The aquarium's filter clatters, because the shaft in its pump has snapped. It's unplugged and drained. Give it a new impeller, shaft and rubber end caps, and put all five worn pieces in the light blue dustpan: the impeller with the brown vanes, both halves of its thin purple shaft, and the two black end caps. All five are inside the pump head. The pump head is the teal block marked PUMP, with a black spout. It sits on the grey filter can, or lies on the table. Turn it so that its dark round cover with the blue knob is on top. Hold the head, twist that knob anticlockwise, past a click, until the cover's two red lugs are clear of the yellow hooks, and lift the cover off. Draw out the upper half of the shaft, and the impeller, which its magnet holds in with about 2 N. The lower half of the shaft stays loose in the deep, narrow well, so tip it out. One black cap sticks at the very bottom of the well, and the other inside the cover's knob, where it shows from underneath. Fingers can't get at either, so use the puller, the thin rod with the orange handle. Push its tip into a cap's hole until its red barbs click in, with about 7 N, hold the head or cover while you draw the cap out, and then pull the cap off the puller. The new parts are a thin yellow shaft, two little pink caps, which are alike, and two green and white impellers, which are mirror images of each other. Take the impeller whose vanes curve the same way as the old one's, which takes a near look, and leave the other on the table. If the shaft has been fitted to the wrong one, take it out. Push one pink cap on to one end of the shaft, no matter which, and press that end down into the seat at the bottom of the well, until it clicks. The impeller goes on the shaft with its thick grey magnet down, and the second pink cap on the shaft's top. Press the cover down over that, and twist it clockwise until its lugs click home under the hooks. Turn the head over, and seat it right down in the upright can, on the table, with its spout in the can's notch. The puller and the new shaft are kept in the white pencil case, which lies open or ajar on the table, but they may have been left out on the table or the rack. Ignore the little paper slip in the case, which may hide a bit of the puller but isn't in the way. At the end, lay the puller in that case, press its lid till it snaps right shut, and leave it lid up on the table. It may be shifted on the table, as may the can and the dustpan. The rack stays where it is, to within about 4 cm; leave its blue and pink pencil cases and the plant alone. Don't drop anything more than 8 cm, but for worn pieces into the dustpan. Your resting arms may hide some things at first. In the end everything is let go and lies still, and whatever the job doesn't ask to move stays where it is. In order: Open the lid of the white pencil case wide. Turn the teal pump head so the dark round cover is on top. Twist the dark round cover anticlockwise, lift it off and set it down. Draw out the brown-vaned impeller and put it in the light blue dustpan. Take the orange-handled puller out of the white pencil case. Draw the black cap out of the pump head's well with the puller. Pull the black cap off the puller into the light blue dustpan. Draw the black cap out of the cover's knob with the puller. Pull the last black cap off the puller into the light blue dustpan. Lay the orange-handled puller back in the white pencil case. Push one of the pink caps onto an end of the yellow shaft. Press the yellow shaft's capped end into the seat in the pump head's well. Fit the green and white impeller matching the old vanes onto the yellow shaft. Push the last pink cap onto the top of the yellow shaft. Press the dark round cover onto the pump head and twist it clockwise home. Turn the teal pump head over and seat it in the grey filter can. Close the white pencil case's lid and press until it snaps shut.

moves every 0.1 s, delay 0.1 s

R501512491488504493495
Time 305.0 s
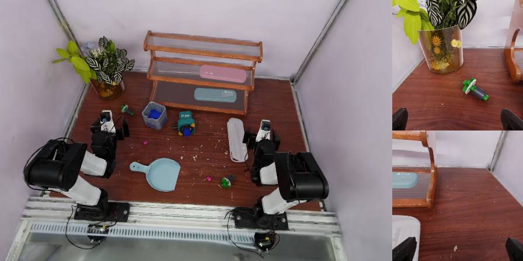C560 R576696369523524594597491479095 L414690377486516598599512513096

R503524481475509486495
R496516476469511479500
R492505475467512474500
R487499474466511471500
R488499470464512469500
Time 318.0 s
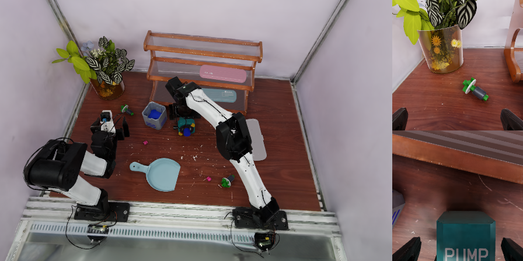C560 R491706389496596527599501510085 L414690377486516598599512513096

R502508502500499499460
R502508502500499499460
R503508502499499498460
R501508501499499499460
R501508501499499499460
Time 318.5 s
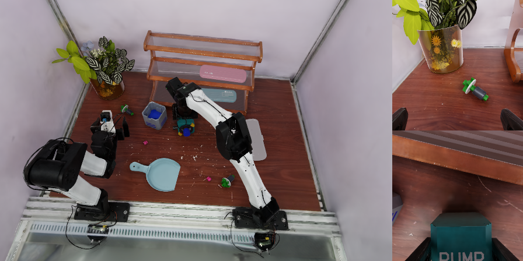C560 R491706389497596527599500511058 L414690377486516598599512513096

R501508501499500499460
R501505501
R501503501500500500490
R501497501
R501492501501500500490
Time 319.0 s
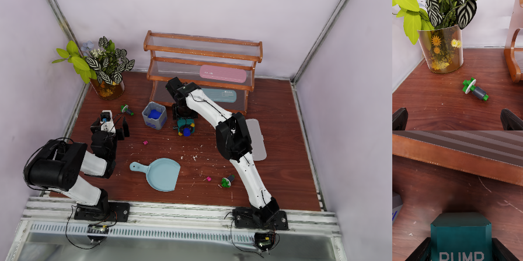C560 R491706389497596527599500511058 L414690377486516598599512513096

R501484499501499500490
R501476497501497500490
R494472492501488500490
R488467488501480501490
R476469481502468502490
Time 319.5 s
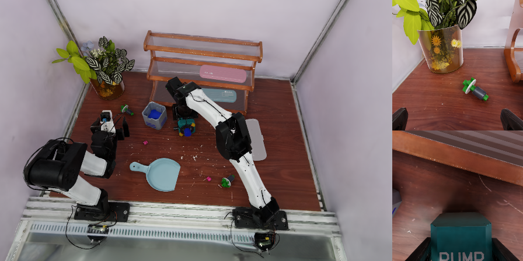C560 R492706388497597525598498519058 L414690377486516598599512513096

R466470475503458503490
R458473469503454504490
R453477463502453505490
R458481466501462506490
R465485472501470507490
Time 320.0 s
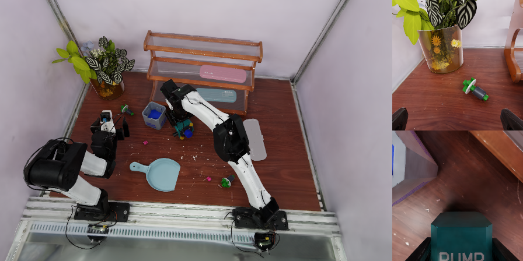C560 R482706382489597522579495561058 L414690377486516598599512513096

R476490479500482507490
R482496483499490506490
R485502483498494505490
R487507482497496504490
R489511480495497503490
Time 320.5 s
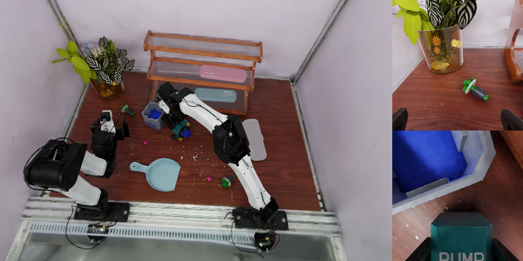C560 R480706381484596523571495570058 L414690377486516598599512513096

R492515478493497501490
R493516477492497500490
R493518476492498500490
R491514478493497501490
R489510480494497502490
R489508480494497502490
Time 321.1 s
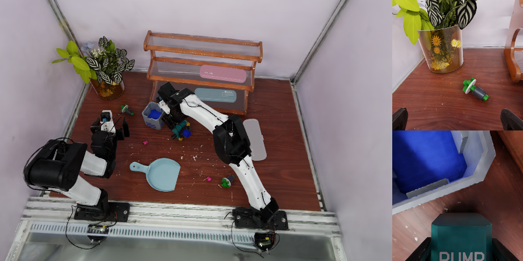C560 R480706381484596524571494570058 L414690377486516598599512513096

R488506481495497503490
R488506481495497503490
R488506481495497503490
R488506481494498502490
R488506481494498502490
R488506481494498503490
R488506481494498503490
R488506481494497502490
R488506481494497502490
R490505484496498502490
R492504487497498501490
R495503492498499501490
R498502497499499500490
R499502498
R499501499500500500490
R499501499500500500531
R499501498500500500531
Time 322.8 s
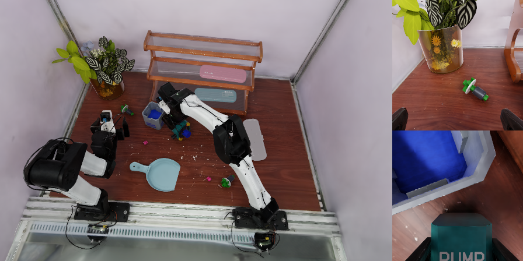C560 R480706381484596524571494570060 L414690377486516598599512513096

R499501498500500500527
R499496498
R498493499
R498492499
R499493499
R499493499
R499492499
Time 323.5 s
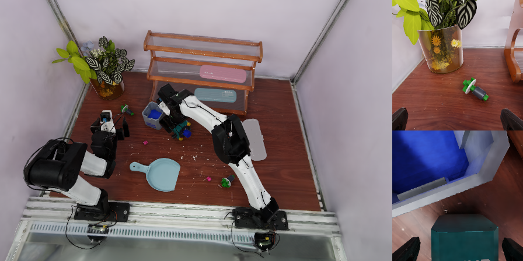C560 R480709381485596523571494571087 L414690377486516598599512513096

R498491500
R498491500
R501488497500500501500
R503484494499500500500
R507473490 L503507499496503502500
R510463487498500499500 L507513498492505505500
R510454485 L520518497484516514489
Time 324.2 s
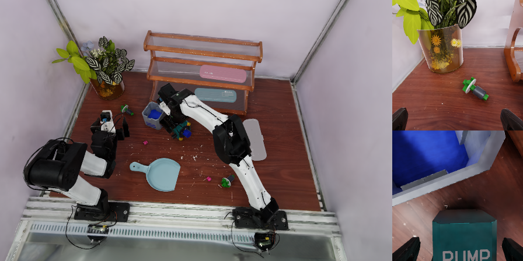C560 R482705379486596522571494571087 L415691377486519597599513511096

R509449484 L532518495479526522489
R514448488496502503500 L542508495477535528494
R520450492494505506500 L548505496476540531500
R538469503489511509500 L549506495475542533500
R556488512486517511500 L551510492473544535500
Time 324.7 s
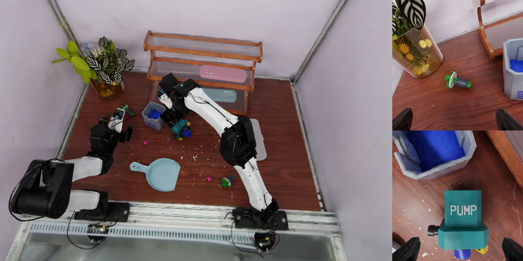C560 R486688377481596520572499569087 L427689377511536593587541474086

R569510518483520510500 L549514489472544535500
R570525517483520509500 L548512487473543535500
R555535511485516507500 L545512485474543535500
R544538505487512505500 L543516484473542535500
R520522501493506505500 L540517482472542536500
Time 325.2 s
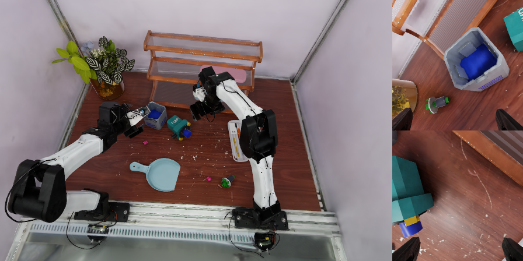C560 R516698382479598506588516545087 L446687379530566568539557428086

R504509501497503505500 L538515481472542535500
R495501501499500504500 L535514481473542536500
R494499500499500504500 L530515480473541536500
R496499498 L527516479472541537500
R496500498 L525516478471540538500
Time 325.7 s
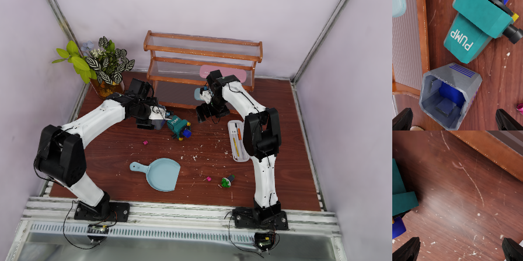C560 R518700383476597505588519543087 L465689380523592533475538411086

R497500498 L524514480473539537500
L524513481474537535500
L522511488481528527500
L520510494487520519500
L504507490490512513500
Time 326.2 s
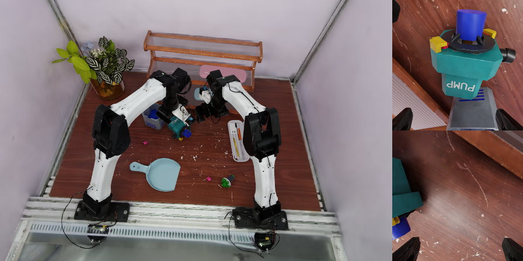C560 R517700383474597504588521543087 L484694383500599512433509427086

L494503488492506509500
L488502485493503507500
L490501487494502505500
L493501489495502504500
L493501490495501504500
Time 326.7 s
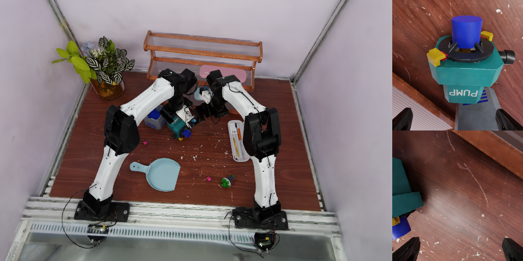C560 R517700383474597504588522542087 L483694382495600509429503430086

L494501491496501503500
L497500494498501502500
L499501497
hold
hold
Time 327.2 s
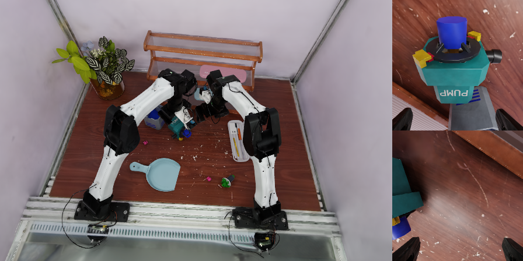C560 R517700383474597504588522542087 L482694380493600506428499430086

hold
L502504501
L503508504501500499500
L504516506501499498500
L505524507
L505527508501499498500
L505527509502499497500
L503527509502499497500
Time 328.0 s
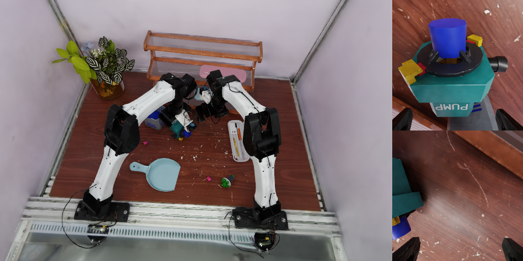C560 R517700383474597504588522542087 L482702380492600505428498430086

L502528507501499498500
L502520507501499498500
L502515505500499498500
L501511505
L501509503
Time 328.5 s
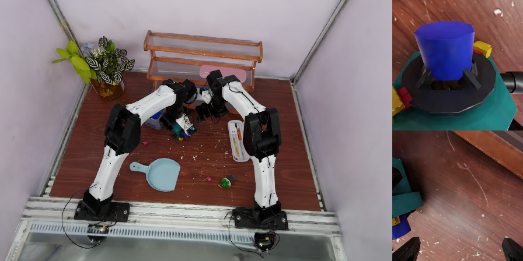C560 R517700383474597504588522542087 L482707380492600505428498430085

L501508503500499499460
L501507503500499499460
L500507501499499499460
L500508501499499499460
L501508500499499499460
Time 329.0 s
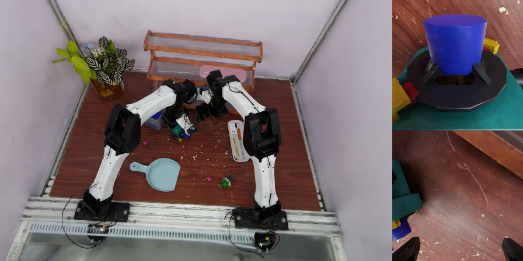C560 R517700383474597504588522542087 L482707381492600506428499430058

L501507500499499499460
L501507500
L501508500
L501507500
L501507500
L501507500
L501507500
L501505500
L500503499
L500497498
L499491497
L498482496498499500490
L496473494497499500490
R500500501501499500500 L500463496498499498490
R500499502 L506455500500499495490
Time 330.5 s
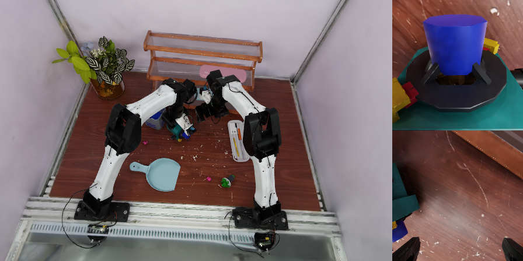C560 R517700383475597504588521542087 L482703380491600504428496430058

R504495493504498500462 L509453499501495484490
R507491484506497500462 L509456495500491475490
R510481463510495501479 L498460483496485464490
R509464452515492502500 L492450480496480453490
R494451446521490504500 L488444479498476447490
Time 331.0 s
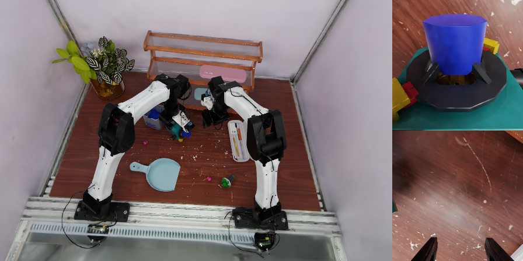C560 R521698368477597506587518546050 L476699371516598491441503420058

R479448448525488506500 L490443482500475444490
R462454451525487507500 L492451482500476444490
R454460455524488508500 L493458481499478444490
R445463463523489510500 L492463481499479444490
R441463467523490512500 L490464481501479443490
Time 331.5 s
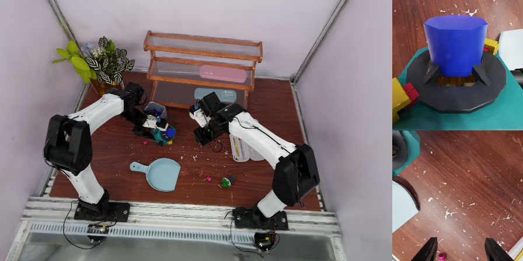C560 R506683347468591524574508567050 L462696359561579494476511403058

R434464474522490514500 L487468481502480444490
R429464479521491516500 L483471480503480445490
R425468489518491516500 L483479482502481453490
R421469498516492517500 L483487483501482461490
R420476513513494515500 L492479495505490472490
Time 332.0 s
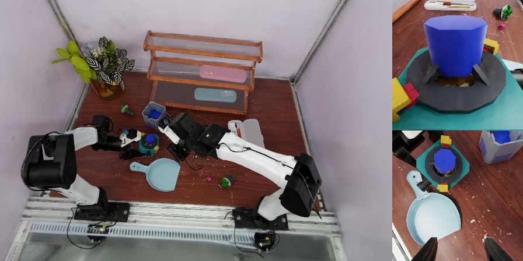C560 R475674335449579534557501582050 L450703344590542514518495402058

R423482521511495513500 L499472505509496480490
R440485522508497511500 L504468512512500485490
R456487519507498509500 L504471510510500487490
R475486511505499507500 L504473509509500488490
R484485507505499506500 L504474507508501488490
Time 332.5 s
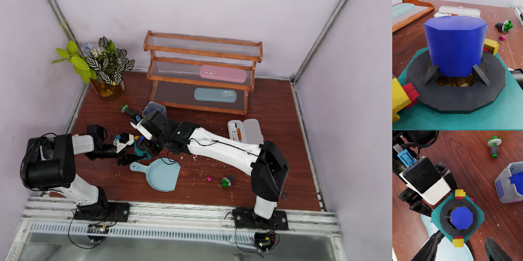C560 R458674342444575536555501584050 L450702345592535518520497402058

R489486504504499505500 L504476505507501489490
R491488503504500505500 L503479504506501491490
R491488503504500505500 L502483504505501493490
R492489503504500505500 L501487503503500495490
R493490504503500504500 L500492503502500497490
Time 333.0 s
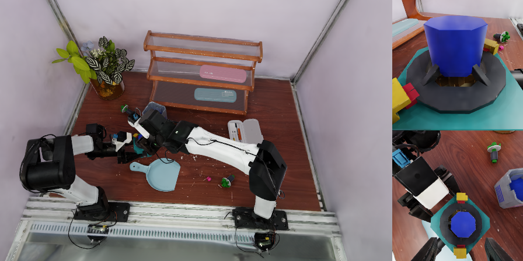C560 R456672342442573537555500584050 L451696346595527519519500402058

R496493503502500503500 L500496502
R498495502
R499498501
hold
hold
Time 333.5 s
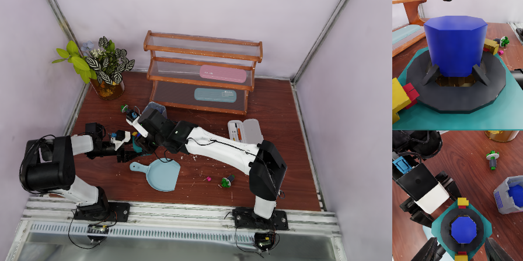C560 R455671343440570539555500584050 L451695346595525519519501402058

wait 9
R499501501
R497501502500500501500
R496505504
R494509506499500502500
R492513507
R491516507
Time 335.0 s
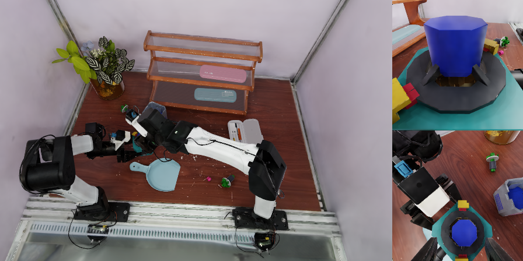C560 R454671344440569539555500584050 L451695346595525519519501402058

R492518507
R491517506
R493515504
R494513503498499500500
R496509502
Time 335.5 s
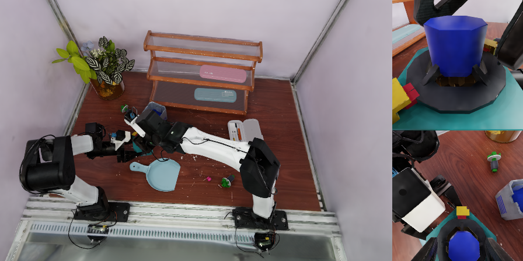C560 R451676346440569539555500584050 L451695346595525519519501402058

R497507502
R498505501
R498503501
R498503501499500500460
R498503501499500500460
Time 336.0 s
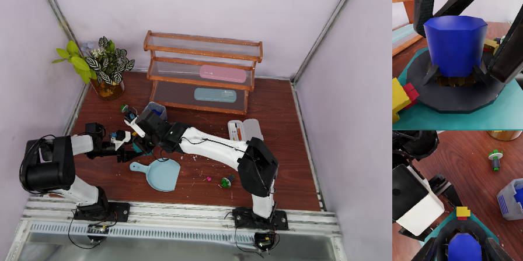C560 R451677346440570539555501584031 L451695346595525519519501402058

R498503501499500500467
R499503500499500500471
R499502499500500500471
R499502499500500500471
R498502495500492500490
R497502492500485500490
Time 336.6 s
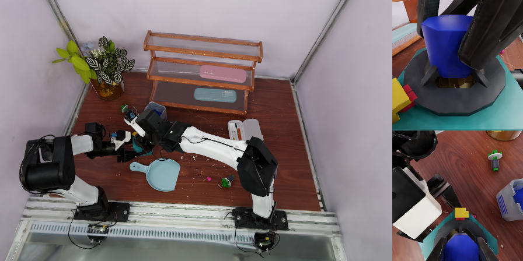C560 R451677346440570538555501584029 L451696346595526519520501402058

R497501488500474500490
R498500484500466500490
R500501484500463500490
R501501483500462499490
R502501485500464499490
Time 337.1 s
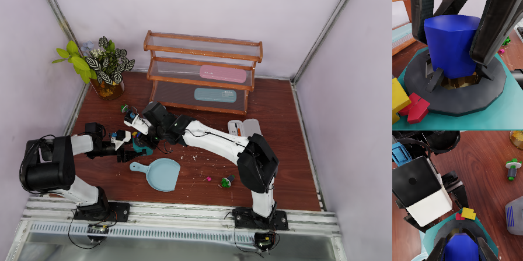C560 R451677346430570518526501597029 L451696346595526519520501402058

R503501487500466499490
R504500489499474499490
R504498492499483499490
R504489493499490498490
R505480494499495498490
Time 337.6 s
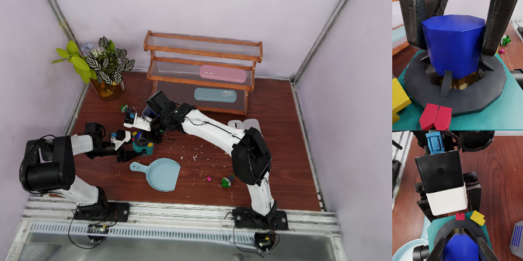C560 R451677346429570499499501600029 L451696346595526519520501402058

R503475495500497500490
R502475497500498502490
R504485496
R506493494
R506497494498499498490
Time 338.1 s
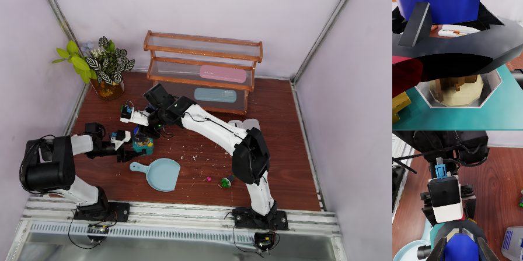C560 R450669347427568499498499600029 L451695346595526519520501402058

R506498493498499498490
R506498494
R506498494
R505497495
R503496495
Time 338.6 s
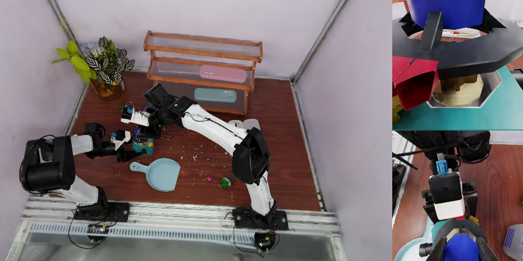C560 R451670346428570498498500600029 L451695346595525519520501402058

R502495497
R501494498
R501494499
R500493499
R500493500
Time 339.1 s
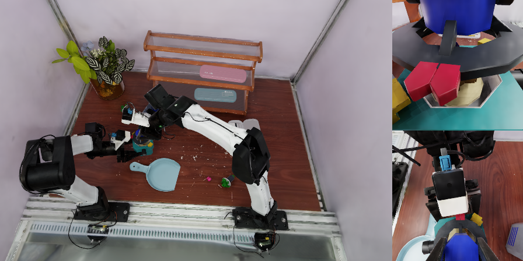C560 R451670345429570497497501600029 L451695346595525519520501402058

R500494500
R500495500
R500497500
hold
hold
